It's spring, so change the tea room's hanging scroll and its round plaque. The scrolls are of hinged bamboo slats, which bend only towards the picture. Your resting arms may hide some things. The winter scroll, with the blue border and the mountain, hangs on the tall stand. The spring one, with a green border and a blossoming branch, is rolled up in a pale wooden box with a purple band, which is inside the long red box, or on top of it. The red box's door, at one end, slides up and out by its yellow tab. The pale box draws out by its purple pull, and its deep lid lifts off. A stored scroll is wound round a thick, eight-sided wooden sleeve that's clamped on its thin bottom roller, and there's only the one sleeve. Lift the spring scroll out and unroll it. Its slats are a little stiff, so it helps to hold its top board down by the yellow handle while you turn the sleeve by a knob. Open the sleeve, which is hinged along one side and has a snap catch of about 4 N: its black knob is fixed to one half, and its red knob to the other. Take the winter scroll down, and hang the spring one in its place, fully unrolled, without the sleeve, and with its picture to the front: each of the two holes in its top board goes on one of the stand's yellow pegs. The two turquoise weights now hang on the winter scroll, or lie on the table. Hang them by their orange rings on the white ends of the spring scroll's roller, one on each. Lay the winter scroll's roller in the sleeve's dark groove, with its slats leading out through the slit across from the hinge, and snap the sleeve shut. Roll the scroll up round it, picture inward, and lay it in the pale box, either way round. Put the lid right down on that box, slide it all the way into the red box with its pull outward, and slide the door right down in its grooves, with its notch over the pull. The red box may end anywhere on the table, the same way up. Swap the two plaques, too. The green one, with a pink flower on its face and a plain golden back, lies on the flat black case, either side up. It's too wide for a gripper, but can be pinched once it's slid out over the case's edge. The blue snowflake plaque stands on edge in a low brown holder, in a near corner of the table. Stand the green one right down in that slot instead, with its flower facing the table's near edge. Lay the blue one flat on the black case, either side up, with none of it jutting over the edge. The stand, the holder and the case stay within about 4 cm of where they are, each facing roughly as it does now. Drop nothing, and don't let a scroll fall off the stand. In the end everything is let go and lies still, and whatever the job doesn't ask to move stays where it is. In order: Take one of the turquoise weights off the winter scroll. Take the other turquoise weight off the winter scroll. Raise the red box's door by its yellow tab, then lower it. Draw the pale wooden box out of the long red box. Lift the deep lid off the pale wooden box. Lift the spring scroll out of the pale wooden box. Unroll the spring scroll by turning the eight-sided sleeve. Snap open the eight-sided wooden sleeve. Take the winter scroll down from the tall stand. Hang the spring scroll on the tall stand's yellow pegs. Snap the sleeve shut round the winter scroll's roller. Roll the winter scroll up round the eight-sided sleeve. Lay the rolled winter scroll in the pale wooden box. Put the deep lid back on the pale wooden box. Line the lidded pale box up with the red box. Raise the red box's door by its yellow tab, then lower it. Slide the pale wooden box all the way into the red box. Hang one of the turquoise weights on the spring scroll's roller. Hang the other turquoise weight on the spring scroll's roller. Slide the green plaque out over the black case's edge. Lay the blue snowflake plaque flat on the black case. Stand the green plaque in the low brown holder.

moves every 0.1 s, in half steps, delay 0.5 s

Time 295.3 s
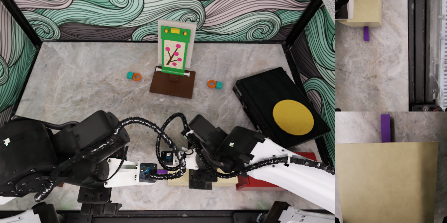C562 R518655287473596504505497600088 L475623271531595500497500400094

R552476495491560492491
R552474497493562492487
R552472497493562492491
R546474497495556495487 L524514511
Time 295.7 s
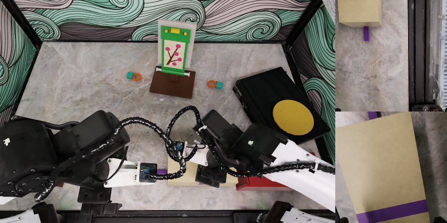C562 R524650287474596506525500597073 L475623271531595500497500400094

R541478498495548495491 L546530524
R535480499495542495495 L564544534
R526484501497532495500 L557536530
R526482501497534495492 L557536528
